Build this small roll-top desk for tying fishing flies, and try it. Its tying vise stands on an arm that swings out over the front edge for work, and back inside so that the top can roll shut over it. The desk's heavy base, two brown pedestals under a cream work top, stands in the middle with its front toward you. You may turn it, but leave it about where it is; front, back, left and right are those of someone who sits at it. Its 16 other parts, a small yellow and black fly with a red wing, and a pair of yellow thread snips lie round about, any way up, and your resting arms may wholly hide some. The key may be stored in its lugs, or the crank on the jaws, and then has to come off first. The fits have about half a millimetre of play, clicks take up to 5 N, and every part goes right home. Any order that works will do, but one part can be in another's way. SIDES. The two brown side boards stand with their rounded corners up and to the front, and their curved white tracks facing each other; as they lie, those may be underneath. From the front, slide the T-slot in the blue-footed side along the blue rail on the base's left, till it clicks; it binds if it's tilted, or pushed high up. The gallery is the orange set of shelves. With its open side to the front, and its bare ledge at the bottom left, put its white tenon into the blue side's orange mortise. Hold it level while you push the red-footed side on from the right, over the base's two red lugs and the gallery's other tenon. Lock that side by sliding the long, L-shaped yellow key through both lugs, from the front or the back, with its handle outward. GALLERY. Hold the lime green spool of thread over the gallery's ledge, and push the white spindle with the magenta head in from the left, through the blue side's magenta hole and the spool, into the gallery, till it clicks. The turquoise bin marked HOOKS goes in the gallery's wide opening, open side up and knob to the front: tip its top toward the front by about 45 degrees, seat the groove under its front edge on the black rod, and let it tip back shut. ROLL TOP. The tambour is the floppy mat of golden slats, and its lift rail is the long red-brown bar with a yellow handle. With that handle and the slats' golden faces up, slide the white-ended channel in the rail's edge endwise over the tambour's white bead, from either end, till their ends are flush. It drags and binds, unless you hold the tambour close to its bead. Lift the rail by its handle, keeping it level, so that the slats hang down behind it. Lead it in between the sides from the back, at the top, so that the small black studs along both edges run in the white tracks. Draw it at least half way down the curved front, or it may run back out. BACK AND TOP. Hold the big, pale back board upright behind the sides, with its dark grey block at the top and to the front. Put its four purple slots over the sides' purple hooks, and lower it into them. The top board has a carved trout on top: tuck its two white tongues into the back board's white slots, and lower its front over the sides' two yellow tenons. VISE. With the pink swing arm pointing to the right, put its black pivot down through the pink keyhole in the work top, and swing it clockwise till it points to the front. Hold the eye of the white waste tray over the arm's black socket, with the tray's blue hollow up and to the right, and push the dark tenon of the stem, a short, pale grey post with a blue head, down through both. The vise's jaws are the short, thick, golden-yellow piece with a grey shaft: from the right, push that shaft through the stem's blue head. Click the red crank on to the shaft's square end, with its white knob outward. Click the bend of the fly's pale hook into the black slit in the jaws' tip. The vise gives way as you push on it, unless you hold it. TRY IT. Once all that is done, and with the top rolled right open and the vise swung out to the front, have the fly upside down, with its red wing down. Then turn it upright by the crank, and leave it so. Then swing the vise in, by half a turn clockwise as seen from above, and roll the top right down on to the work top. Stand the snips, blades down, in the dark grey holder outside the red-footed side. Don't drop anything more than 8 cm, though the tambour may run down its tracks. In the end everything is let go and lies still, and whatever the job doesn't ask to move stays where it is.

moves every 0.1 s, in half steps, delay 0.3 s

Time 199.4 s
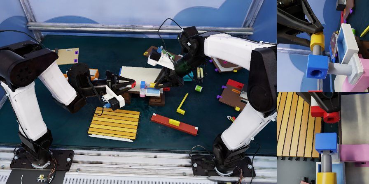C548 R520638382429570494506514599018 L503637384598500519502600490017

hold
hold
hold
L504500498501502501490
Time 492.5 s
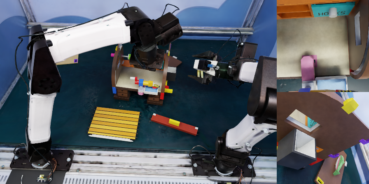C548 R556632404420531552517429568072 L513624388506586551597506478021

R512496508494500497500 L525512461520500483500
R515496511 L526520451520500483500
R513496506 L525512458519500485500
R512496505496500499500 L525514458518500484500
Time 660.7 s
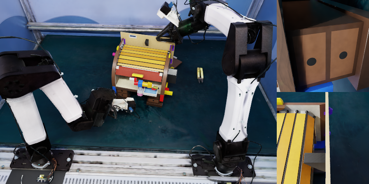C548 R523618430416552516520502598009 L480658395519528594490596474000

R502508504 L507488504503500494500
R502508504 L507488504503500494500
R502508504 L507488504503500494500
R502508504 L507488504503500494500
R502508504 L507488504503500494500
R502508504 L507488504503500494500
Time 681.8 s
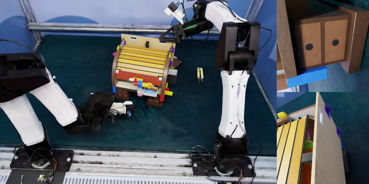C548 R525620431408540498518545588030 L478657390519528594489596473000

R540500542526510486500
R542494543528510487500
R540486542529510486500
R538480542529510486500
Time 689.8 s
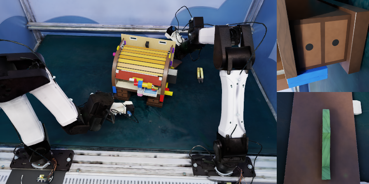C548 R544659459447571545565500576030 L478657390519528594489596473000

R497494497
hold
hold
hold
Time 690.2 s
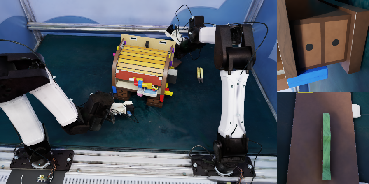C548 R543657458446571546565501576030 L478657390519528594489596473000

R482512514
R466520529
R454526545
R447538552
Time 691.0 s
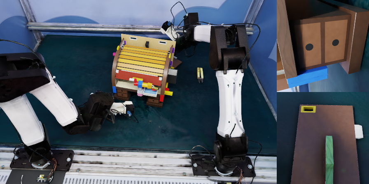C548 R536656463443568546564501577030 L478657390519528594489596473000

R489546525497504494500
R487544526500504494500
R487544526500504494500
R493542520500504494500
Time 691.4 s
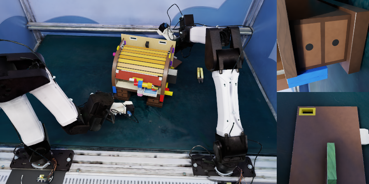C548 R533660466443569545564503576030 L478657390519528594489596473000

R494542522500504494500
R494540524501504496500
R491540527503504494500
R490542526503502494500
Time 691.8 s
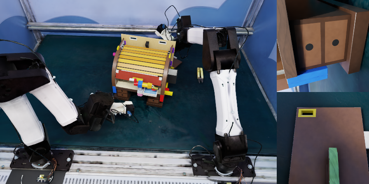C548 R532662467444570544565503576030 L478657390519528594489596473000

R491538522503502494500
R495534520503502494500
R500530518503504494500
R500528518503504494500
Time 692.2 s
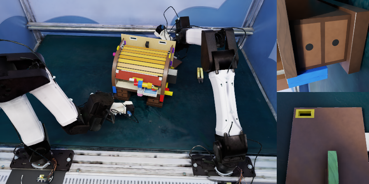C548 R531664468444570544565504576030 L478657390519528594489596473000

R500530518501504496500
R500528518
R499526513
R499518507
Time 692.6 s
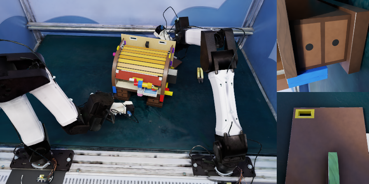C548 R530664469445570545565503576030 L478657390519528594489596473000

R500504506
R500496506
R499494504
hold
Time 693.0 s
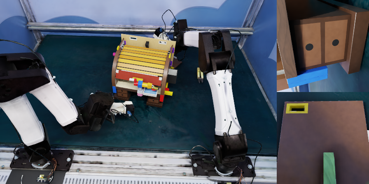C548 R530668470446571545566502575030 L478657390519528594489596473000

hold
hold
R501500499500498500470
R501500499500498500470
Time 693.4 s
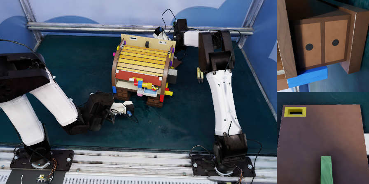C548 R530668471446571546566501575030 L478657390519528594489596473000

R501500499500498500490
R501500499500498500492
R500502497500500500492
R501500499500500500492
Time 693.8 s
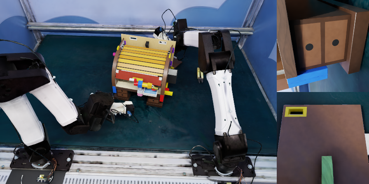C548 R530668471446571546566501575009 L478657390519528594489596473000

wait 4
R500478497 L481492497
R500454497 L464484492
R516430503505504494492 L453478495497498494500
R532406513514508488492 L453480501495500490500
R530408514516508488492 L465496503493500496500
R536384519525510485492 L471508509488502489500
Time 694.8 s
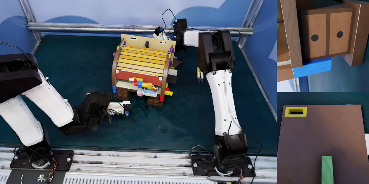C548 R530667470446571545566502575009 L476654389521527594492596474000

R542366528533514484492 L477510517482504481500
R545364527533514484492 L477506520483504477500
R535356518535516491492 L482502516483506471500
R523358507532516497492 L489508512483508471500
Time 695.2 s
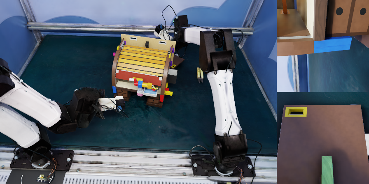C548 R533662471453573549568495573009 L469651390521527594500596472000

R513358501533516500492 L488508513480508471500
R506378503528514501492 L493510507483508477500
R506374503529516504492 L493506507485508475500
R499372499529516507492 L493506510483508474500
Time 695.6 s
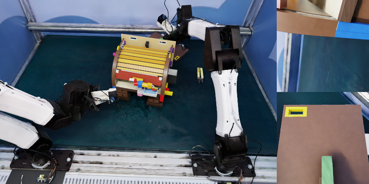C548 R537649472459570559571485568009 L465649394525528593513594468000

R495364493530516508492 L487504515481506470500
R494374495529514507492 L493502510485508475500
R491368486525510509492 L503498508484510472500
R488368478520506510492 L509494511486510471500
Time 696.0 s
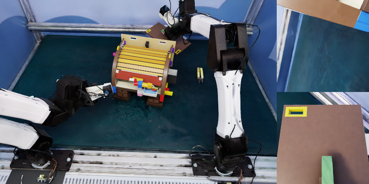C548 R538637472462564566575480563009 L462648397529530591524590463000

R486366468518504510492 L508490518484508467500
R487382472513504509492 L509484517487506472500
R484374467513502509492 L514480521489508471500
R483368463512500511492 L514482521487508469500
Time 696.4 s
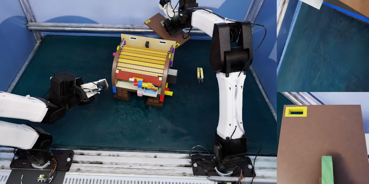C548 R536626471462559572578478559009 L460649398534533588534583456000

R481360453509498511492 L510482525484506467500
R482370457509498511492 L514484521487506472500
R481368453511496512492 L514482521486508471500
R478374447508494512492 L512484522486508468500
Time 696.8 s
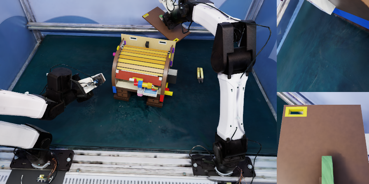C548 R534616467461558572578479559009 L459647401539533586544576452000

R474372442505494512492 L508482526484506464500
R478388450506494511492 L511484521487506472500
R475408432502488510492 L512476522490506469500
R473434414493482507492 L513470528488506465500
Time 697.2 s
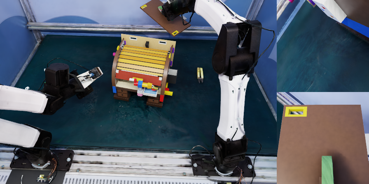C548 R531604463458556571578481560009 L459646403544533584553566446000

R471444409492480506492 L509472529488506465500
R467444400492476506492 L509468532487506461500
R464442394492472506492 L510468531487508458500
R468444401492474506492 L510468531488508462500
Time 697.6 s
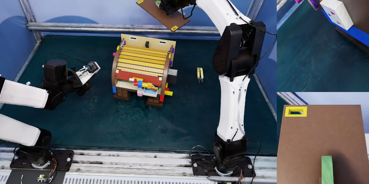C548 R527597456453557567575486565009 L460646406549533581560554441000

R466452397490472505492 L510466528487508461500
R466456394489470503492 L510462528484510458500
R470454405493472505492 L508464524487510464500
R468464404490468505492 L507464525481512461500
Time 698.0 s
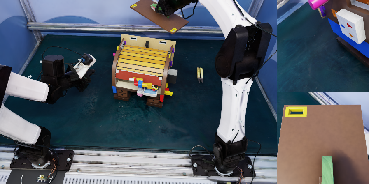C548 R522595444445562556568493573009 L460644410555531578568538437000

R467476405488464505492 L507464525478514459500
R464492400483458507492 L506464529474516455500
R459500396481454507492 L506466527471518452500
R459508399478454507492 L505466524469518451500
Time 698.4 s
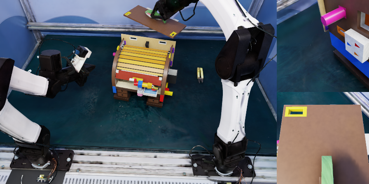C548 R517596433439567543558500582009 L460640414562526574571520433000

R461516403478454507492 L505462524471518449500
R470526435481462507492 L505460524471518449500
R479538467485472505492 L504460525471518449500
R485550489486478504492 L505458515469520453500
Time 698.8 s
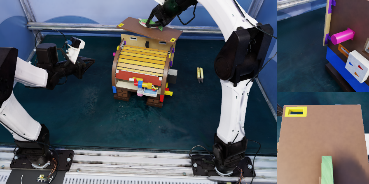C548 R512598420432569523541510591009 L460636418571522567570494429000

R489552498488482505492 L507458507470522459500
R490536493490484505492 L506464500477520471500
R493530493490486505492 L507470498475520474500
R494524495493488505492 L506476497472520475500
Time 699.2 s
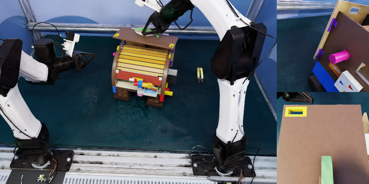C548 R509605417429570510529517594009 L460632421579514560561467428000

R497520494493490505492 L504482498472518477500
R498514493495492506492 L501482499472518477500
R500510492495494506492 L501480499472518477500
R501510493496496504492 L500478500473518479500
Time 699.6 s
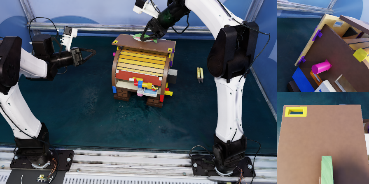C548 R507611417429571504524519595009 L462628420585509551549451428000

R501508496497498506492 L500478500473518479500
R501508496497498506492 L501478499475518477500
R501506496499498504492 L500478500475518477500
R501496496500498506492 L499482501482514484500
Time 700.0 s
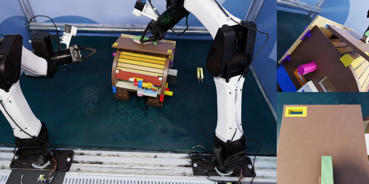C548 R507614417429571502523520595009 L463625419590506542536435433000

R503490494500498506492 L496482504491508492500
R503490494500498506492 L495486506
R502490491500498506492 L493490507
R502490491499498504492 L493492507
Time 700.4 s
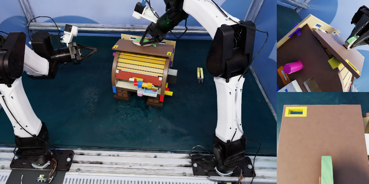C548 R507616418429571501523521595009 L464624418593502536526425439000

R502488491 L492492509
R504486490 L493494507
R502486491 L496500504
R502488491 L499504501
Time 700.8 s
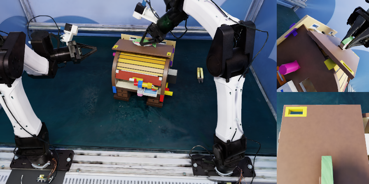C548 R507616418429570501522521595009 L464623419594502535524424439000

R501488493 L500506503
R501488496 L500504503
R500490497
R500494500
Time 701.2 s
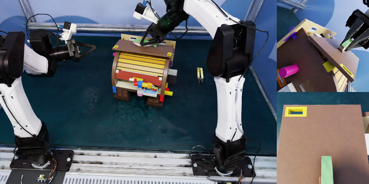C548 R507616417428570500521522595009 L464622419594501535524425439000

hold
hold
hold
hold
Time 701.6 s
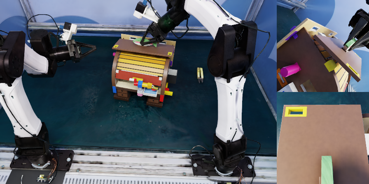C548 R507615417428570500521522595009 L464622419594501535524424439000

hold
hold
hold
hold
hold
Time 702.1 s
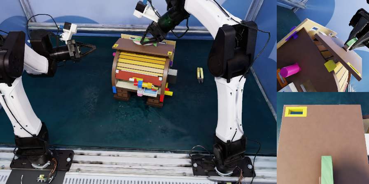C548 R507614417428569500521521595009 L464622419594501535524424439000

R499506501
R499510501503500500492
R499512501
R499516504504500498492
R500516503506502497492
R500516503507502498492
R503514506507502498492
R505512512507502495492
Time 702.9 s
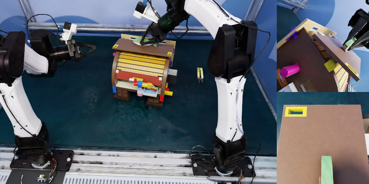C548 R507615417428569501521521596009 L464622419594501535524425439000

R505510515507502495492
R508512515507502495492
R508512518507504495492
R508512521505504494492
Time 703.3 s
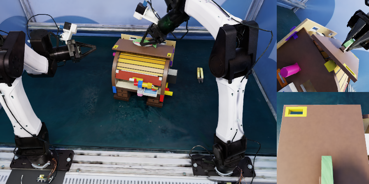C548 R507616417427569502521519596009 L464622419594501535524425439000

R507514519505504494492
R505516521504502493492
R507516519503502494492
R505518518503502494492
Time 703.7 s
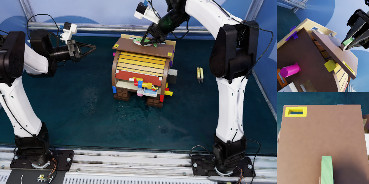C548 R508615418427569503521518596009 L464622419594501535524425439000

R505530515498504493492
R503532511497502492492
R503532511497502492492
R503532511497502492492
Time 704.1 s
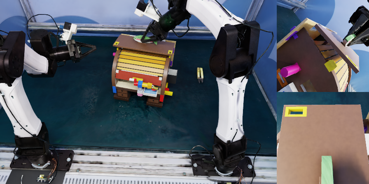C548 R508613419427568505521515597009 L464622419594502535524425439000

R503530511497502494492
R502524510498502496492
R502514510
R500508506
R501506501
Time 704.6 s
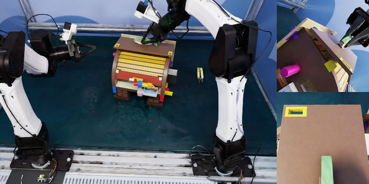C548 R508616420428570505522516596009 L464622419594502535524425439000

R501506499
R501506499
R501506499
R500504497
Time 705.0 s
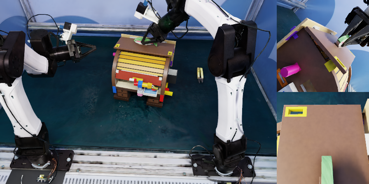C548 R508617421429570506522515596009 L464622419594502535524425439000

R500504497
R500504497
R500504497
R500504497
R500504497
R501506499
R501504499
R501506499
R503506500
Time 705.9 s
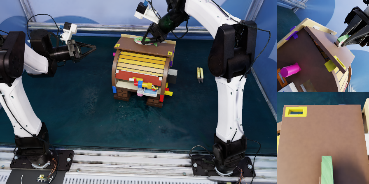C548 R508617421429570506523515596009 L464622419594502535524425439000

R503506508503500497492
R504504517506500497492
R504504522508500497492
R504504528514502496492
R503504527517502496492
R503506527518502495492
R503506524521500495492
R501508523522500493492
R501508520524500492492
R501512520522500490492
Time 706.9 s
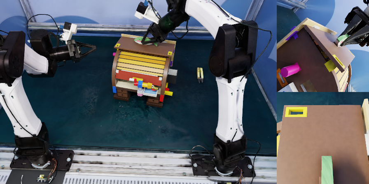C548 R508617422429570507523514596009 L464622419594502535524425439000

R502516515521500489492
R504518514518500489492
R505522510516500488492
R506524508512500487492
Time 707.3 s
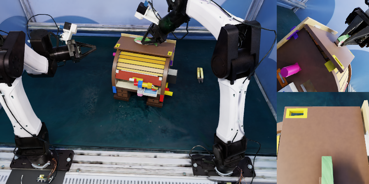C548 R508616422428569511523509597009 L464622419594502535524425439000

R506526505511500485492
R507528504508500485492
R507528504506500487492
R507526504504498487492
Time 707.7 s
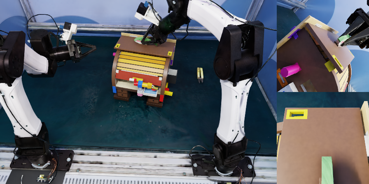C548 R508616421428568514523505597009 L464622419594502535524425439000

R507528504504498487492
R507528504504498487492
R507528504502498486492
R507526504502498486492
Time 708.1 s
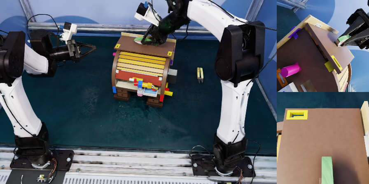C548 R508616421428568515524503597009 L464622419594502535524425439000

R507526504504498487492
R507526504504498487492
R507526504504498487492
R507526504502498486492
R507526504502498486492
R507526504504498487492
R507526504504498487492
R507526504501500487492
R507526504501500487492
R506524500498498490492
R506522497495498493492
R504520493493496496492
R501518490490496499492
R501516487486496501492
R501514487485494502492
R502514489480496504492
R505516486478496504492
R504518490479496502492
R504518493479496502492
R503518497483496501492
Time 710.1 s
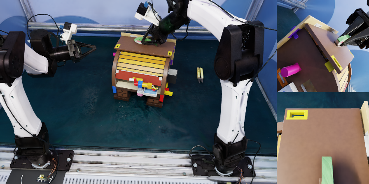C548 R508616422428568514523505597009 L464622419594502535524425439000

R503518503487496499492
R504516504490496499492
R505514507493496499492
R506514505
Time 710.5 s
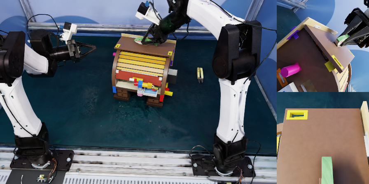C548 R508617422427567510523511597009 L464622419594502535524425439000

R506512508499498499492
R506508505
R505508507
R506508505
